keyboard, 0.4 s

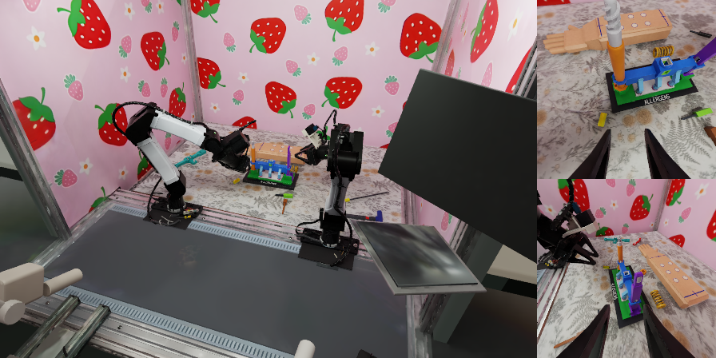R 131 690 1161, -80 34 50, 54 0 84, 45. L -101 760 1166, 36 72 60, 87 -3 -49, 43. Camera 872, 0 58 82, 100 0 0

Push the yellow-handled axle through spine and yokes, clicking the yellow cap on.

L> a32 f28 w11 i2 e5
